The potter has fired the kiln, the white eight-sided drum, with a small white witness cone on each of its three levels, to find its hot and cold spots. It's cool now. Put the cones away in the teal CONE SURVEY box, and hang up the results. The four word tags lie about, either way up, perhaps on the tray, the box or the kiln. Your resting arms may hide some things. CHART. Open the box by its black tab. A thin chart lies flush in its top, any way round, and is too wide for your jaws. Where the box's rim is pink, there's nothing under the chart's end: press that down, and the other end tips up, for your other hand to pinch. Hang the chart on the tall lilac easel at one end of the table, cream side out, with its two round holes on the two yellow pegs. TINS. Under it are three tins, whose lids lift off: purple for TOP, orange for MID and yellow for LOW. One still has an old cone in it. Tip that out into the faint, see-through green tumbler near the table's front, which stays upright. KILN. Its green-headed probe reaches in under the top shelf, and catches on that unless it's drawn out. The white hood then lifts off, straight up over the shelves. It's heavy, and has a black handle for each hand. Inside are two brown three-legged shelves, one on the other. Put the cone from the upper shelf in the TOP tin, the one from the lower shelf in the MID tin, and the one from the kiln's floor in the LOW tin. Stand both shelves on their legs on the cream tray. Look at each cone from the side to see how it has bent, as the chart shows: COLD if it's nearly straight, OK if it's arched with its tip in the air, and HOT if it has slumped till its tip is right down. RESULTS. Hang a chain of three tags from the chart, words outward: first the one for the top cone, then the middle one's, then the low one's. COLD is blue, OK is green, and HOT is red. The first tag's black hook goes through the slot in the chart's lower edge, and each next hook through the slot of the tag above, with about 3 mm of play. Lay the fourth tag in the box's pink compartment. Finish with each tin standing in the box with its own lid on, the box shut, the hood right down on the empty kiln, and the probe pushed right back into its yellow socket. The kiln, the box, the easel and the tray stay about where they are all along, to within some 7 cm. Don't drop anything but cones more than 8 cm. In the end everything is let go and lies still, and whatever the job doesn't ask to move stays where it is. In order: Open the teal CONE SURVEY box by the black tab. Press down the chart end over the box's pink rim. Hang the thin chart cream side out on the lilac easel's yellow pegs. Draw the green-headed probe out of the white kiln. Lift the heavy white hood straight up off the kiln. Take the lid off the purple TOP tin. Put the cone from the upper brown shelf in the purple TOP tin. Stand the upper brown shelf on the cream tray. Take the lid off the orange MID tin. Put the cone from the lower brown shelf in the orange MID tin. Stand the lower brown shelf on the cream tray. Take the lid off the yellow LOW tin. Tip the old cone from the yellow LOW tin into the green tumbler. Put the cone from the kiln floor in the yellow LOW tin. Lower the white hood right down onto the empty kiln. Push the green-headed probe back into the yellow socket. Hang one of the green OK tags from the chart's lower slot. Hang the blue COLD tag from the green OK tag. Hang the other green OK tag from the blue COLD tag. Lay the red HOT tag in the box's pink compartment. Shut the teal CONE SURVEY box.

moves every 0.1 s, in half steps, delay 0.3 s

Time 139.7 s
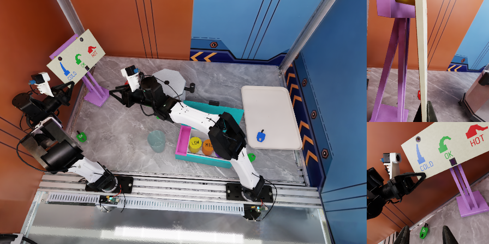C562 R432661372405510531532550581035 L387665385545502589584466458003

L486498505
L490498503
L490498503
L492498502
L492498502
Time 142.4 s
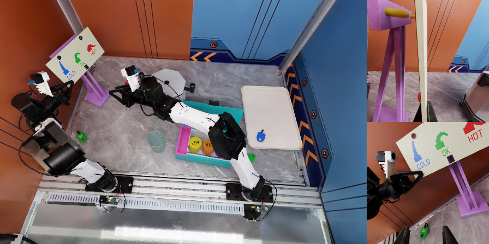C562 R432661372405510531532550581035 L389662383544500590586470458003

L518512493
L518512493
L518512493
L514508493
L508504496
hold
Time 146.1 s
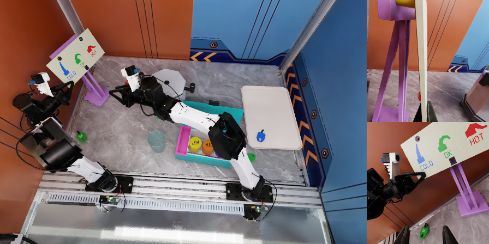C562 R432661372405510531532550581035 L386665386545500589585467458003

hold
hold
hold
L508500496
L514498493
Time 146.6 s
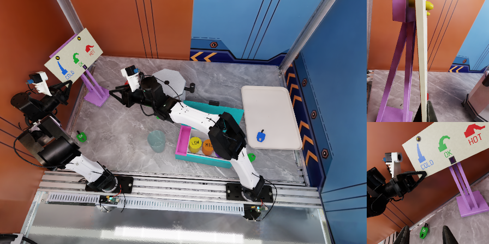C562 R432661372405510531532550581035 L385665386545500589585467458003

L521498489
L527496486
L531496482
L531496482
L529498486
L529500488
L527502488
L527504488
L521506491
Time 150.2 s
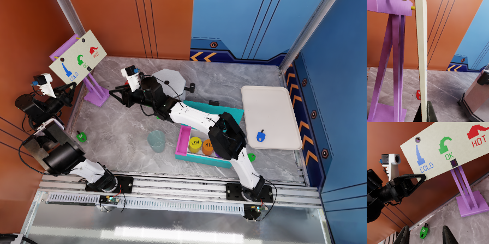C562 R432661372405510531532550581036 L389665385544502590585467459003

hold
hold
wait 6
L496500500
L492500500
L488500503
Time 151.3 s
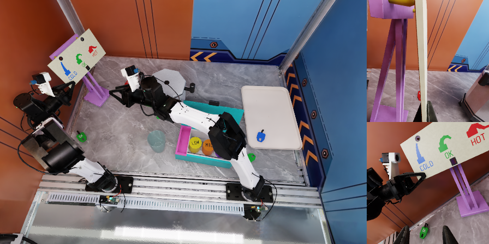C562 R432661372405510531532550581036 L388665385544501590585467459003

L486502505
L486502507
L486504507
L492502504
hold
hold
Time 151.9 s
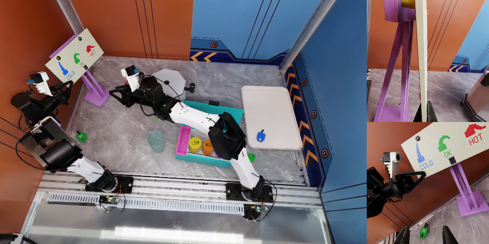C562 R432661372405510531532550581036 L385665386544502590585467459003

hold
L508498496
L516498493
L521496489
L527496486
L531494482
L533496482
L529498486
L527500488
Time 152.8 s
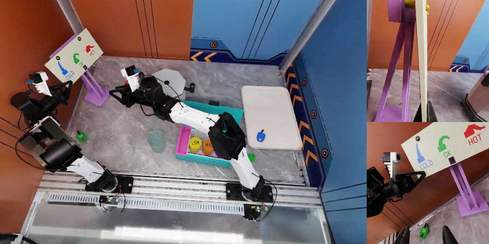C562 R432661372405510531532550581036 L386665385544501590585467459003

L527502488
L527502486
L521502491
L516502493
L512506495
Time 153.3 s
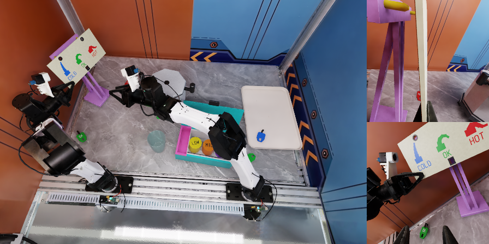C562 R432661372405510531532550581036 L390663383545501589585468458003

L512506495
L512506495
L512506495
L508502498
L504500500
hold
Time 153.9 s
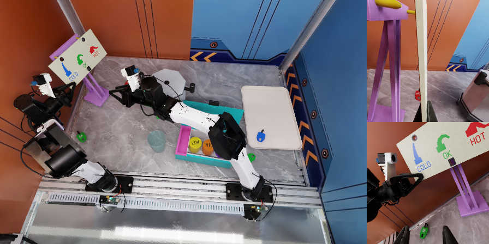C562 R432661372405510531532550581036 L391664382545501590585467458003

hold
hold
hold
hold
hold
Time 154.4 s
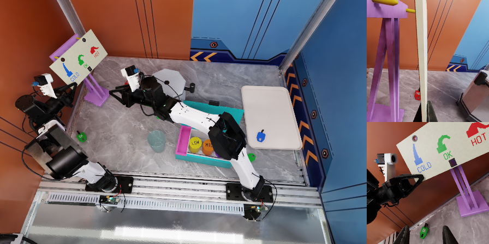C562 R432661372405510531532550581036 L391664383544502590585467459003

L496502502
L490502507
L486504509502502500498
L483504511
L477506513
L477500513
L483492511
L486486509504502504498
L488486505504502504498
L488488505
L488488505
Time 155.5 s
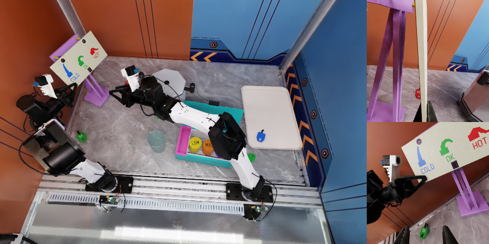C562 R432661372405510531532550581036 L390666384544502590584465460003

L488488505
L490492505
L494498502
hold
hold
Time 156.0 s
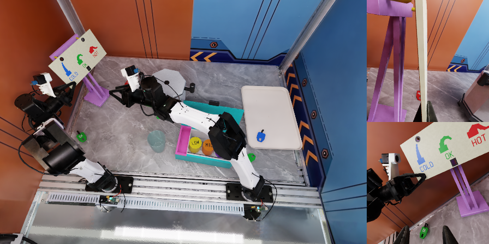C562 R432661372405510531532550581036 L389665385544501590585466459003

hold
hold
hold
hold
hold
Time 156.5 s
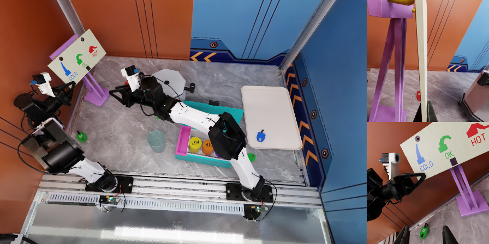C562 R432661372405510531532550581036 L389665385545501589585467458003

L494502500
L490502503
L486502505
L484502507
L486502507
L486502507
L492502502
hold
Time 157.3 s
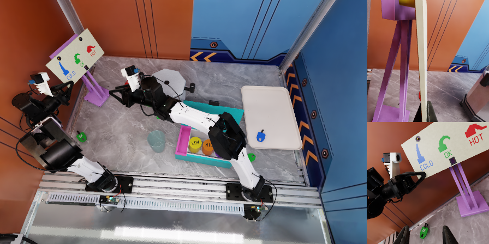C562 R432661372405510531532550581036 L386665386544501590585467459003

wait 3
L508500498
L514498493
L521496491
L527496486
L531496482
L531498484
L527500486
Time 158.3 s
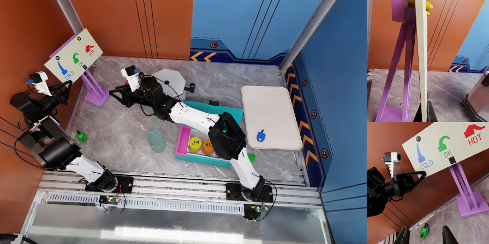C562 R432661372405510531532550581036 L385665386544501590585467458003

L527502488
L527504488
L527504488
L522504493
L516506495
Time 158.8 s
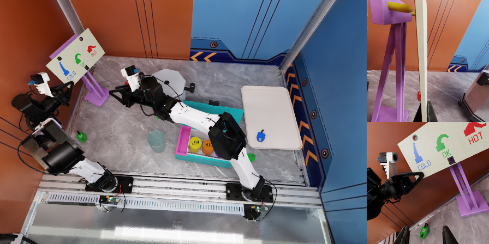C562 R432661372405510531532550581036 L389663383545500589585468457003

L512510495496498496498
L512510495496498494498
L512510495496498494498
L510508497
L504504500
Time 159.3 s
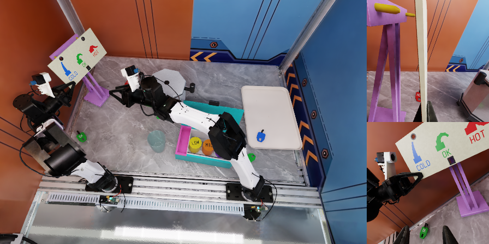C562 R432661372405510531532550581036 L390663383545500589585469457003

hold
hold
hold
hold
hold
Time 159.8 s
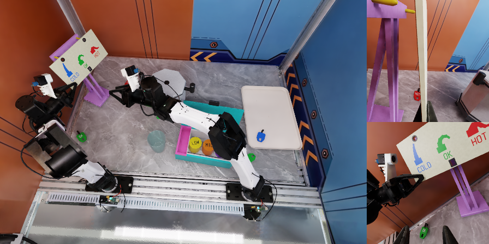C562 R432661372405510531532550581036 L391664382544501590585466458003

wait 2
L496502504
L492502506
L488502509500500502498
L483504513
L479504515
L477502515
L481498511
L485494509502500506498
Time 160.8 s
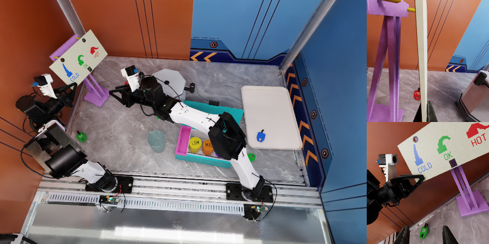C562 R432661372405510531532550581036 L391665383544501590584465459003

L486494509502500506498
L488494509504500506498
L488494507504500506498
L488494507504500506498
L490492507504500506498
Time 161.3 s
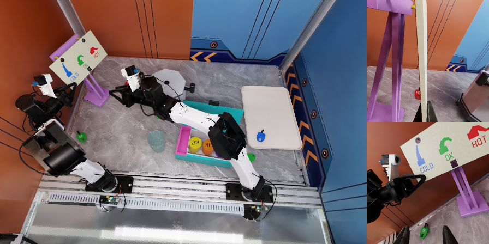C562 R432661372405510531532550581036 L390666384544502590584464459003

L492492504504502506498
L496494500
hold
hold
hold
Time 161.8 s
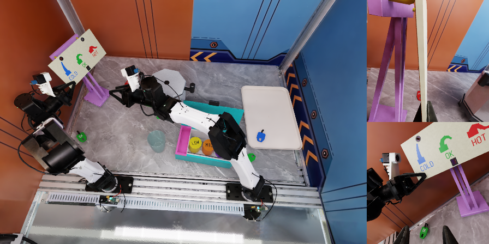C562 R432661372405510531532550581036 L388665385544501590585467459003

hold
hold
hold
hold
L494502502
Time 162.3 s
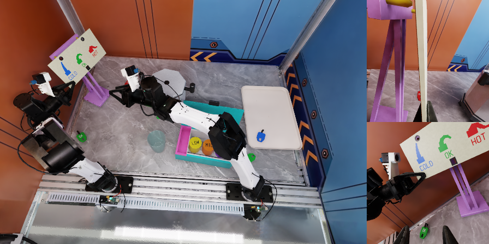C562 R432661372405510531532550581036 L389665385545501589585468458003

L490504503
L484504505
L482502507
L488500507
L488500507
L486502507
L488502507
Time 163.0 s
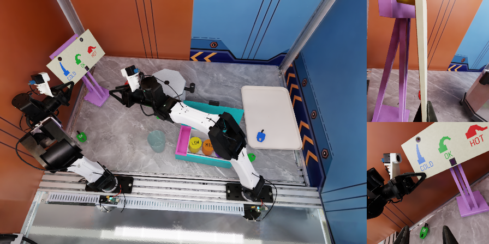C562 R432661372405510531532550581036 L386665385545501589584467457003

L492502504
L496502502
L496502502
L496502502
L496502502
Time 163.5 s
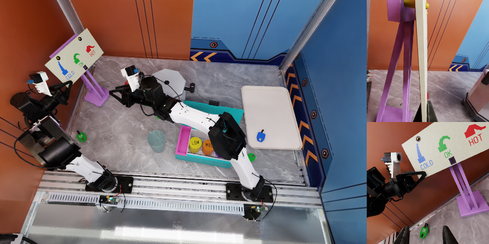C562 R432661372405510531532550581036 L384665386545501589585468457003

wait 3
L494502504
L488502507
L485504509
L484504507
L488506507
L490508505
L494506502
L496508502
L498506500
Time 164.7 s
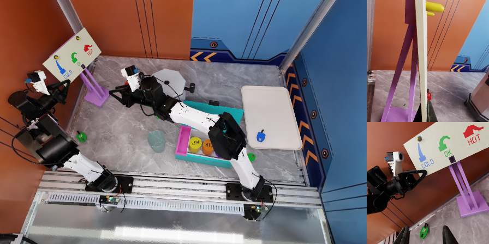C562 R432661372405510531532550581036 L382666388545501589585468457003

L498506500
L498506500
L498506500
L498506500
L498506500
L498506500
L498506500
L498506500
L500506500
L500506500
L496506502
L494508502
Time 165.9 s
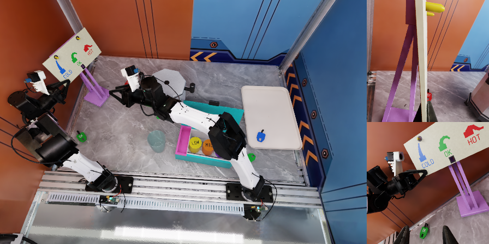C562 R432661372405510531532550581036 L382666388546501589585470457003

L494508502
L494508502
L494506502496498496498
L496506502496498494498
L496506502496498494498
L496506502496498494498
L496506502496498494534
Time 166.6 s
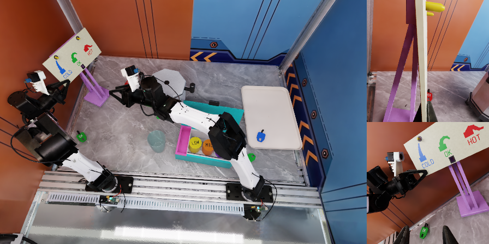C562 R432661372405510531532550581036 L381666388546500589585470456003

L496506502496498494534
L498502500498498498523
L506490500504502506500
L508484498506502508500
L508484498507504510500
L508484498507504510500
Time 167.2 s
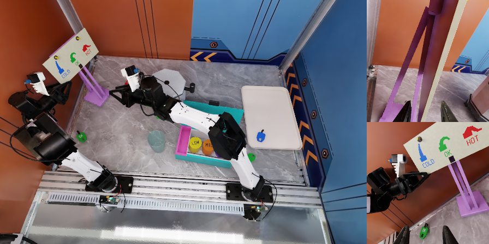C562 R432661372405510531532550581036 L380669389543502590584463461035

L508484498506502508500
L508484498506502508500
L506484498506502506500
L504488498504502506500
L504494498
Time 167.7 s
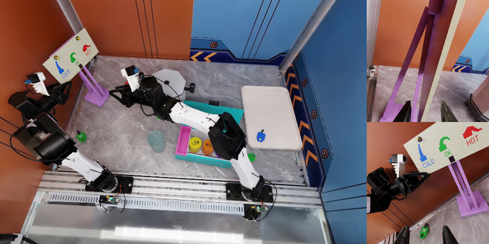C562 R432661372405510531532550581036 L380669389543502590584464460035

hold
hold
hold
hold
hold
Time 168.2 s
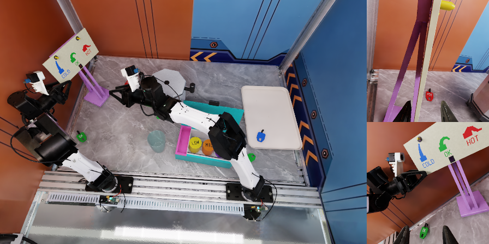C562 R432661372405510531532550581036 L380667388544501590585468459035

R529504510499512490514 L501518490500500500500
R559508519497524480514 L503532480502502502500
R559508517497524480508 L505534480
R575492522499528478500 L506552474
R588486529501532476500 L506566472498498500500
R590498529498532474500 L506572474
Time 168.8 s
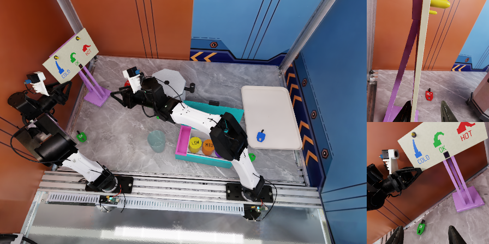C562 R436664372408517536539550578049 L381668387545501589585469457035

R596502528498534474500 L524576473488492495500
R598506524498536472500 L544578471482488493500
R599512522496536470500 L556578471475484491500
R599508522498536472500 L566558472476484495500
R601508520498536472500 L573546478474484498500
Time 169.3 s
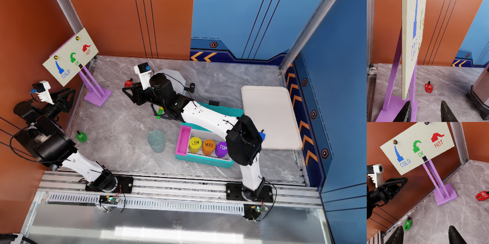C562 R452660376419527552559543569049 L386679380542504590586467461035

R603510518498536472500 L579548477472482496500
R583514515497528476500 L557546483474484494500
R583514515499528476500 L553548481472484496509
R587516515499530476500 L555550479470484496509
R597516512498532474500 L571550474468484498506
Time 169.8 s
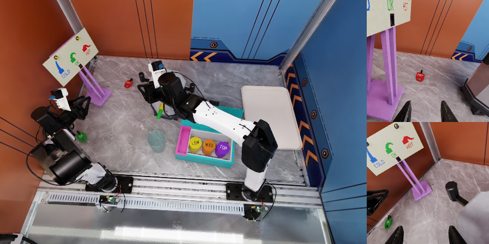C562 R466658378432535564574536558049 L401680376538512592589467468035

R603510512498534474500 L578546469468486500500
R605506512498536474500 L572548470466484502500
R603510510498536474500 L562554468464482500500
R605516508498536472500 L560556468464482500500
R609520508498536470500 L558558466462480502500
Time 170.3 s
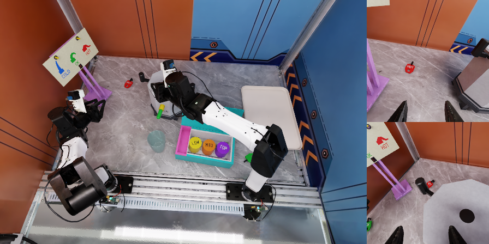C562 R480657379448542574585527545049 L417680371535522591591469473044

R605518508498534472500 L554556469464480502500
R605516508498536472500 L548550469466480504500
R603514506498536472500 L544542469468478506500
R601516506498536472500 L542532473474478506500
R589526507498532474500 L543514475478478507500
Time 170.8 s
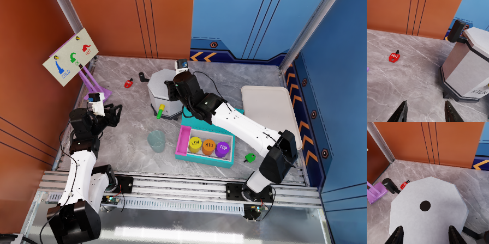C562 R496656381467546583594516528049 L435681365534534588593472475044

R575532508497530476500 L539502480484478507500
R565538508497528476500 L543492481486478507500
R548530505497522482500 L518494493492476504500
R538528504495518486500 L520500497492478504500
R528526502495512488500 L528506498490482505500
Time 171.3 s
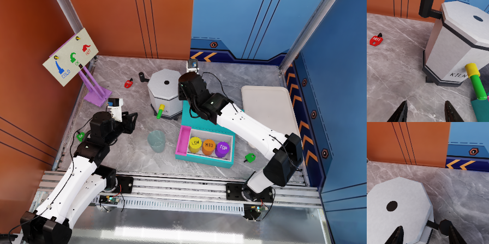C562 R509657382487547587599505513049 L454682356535545582593474474044

R524524503495510490500 L552504491490492505500
R522524503495510490500 L544498495494492502500
R522524503496508492500 L532502504496488502500
R518522503496508492500 L527506508496488504500
R512518501496506494500 L527508510496490504500
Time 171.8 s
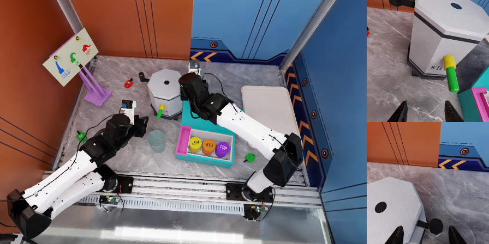C562 R511658382490547588600502510049 L464682352535551579593476474044

R504510500 L525506511496490504500
R498508500 L519502511498490502500
R496504502 L515500511500490500500
R494502502 L513500511502492500500
R496498500 L513502511500492500500
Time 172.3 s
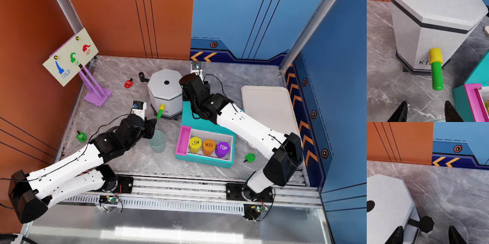C562 R514660382496549587600499505049 L471685352533556576594479474044

R496494500 L515500511500492500500
R496494500 L517496513502492500500
R496492500 L511494511504492500500
R496492500 L505496514504490500500
R498492500 L501494514504490498500
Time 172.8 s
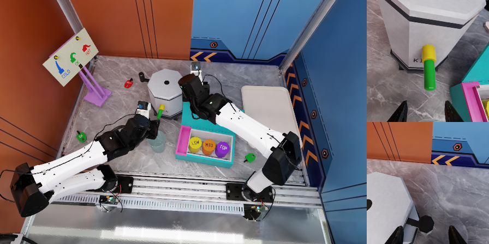C562 R513661382496550586600499505049 L474686351533558574594480474044

R498494500 L499494514504490498500
R498494500 L499494514504492498500
R498494500 L501494514504492498500
R498494500 L501494512504492498500
R498494500 L500494508502494498500
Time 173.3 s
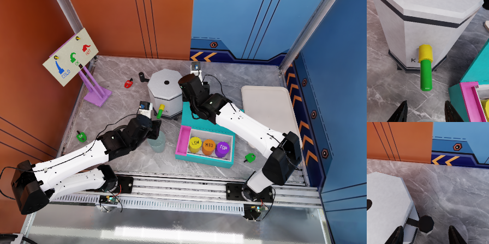C562 R513661382496550586600499505049 L474686351532558575595481474044

R498494500 L500496504
hold
hold
hold
hold
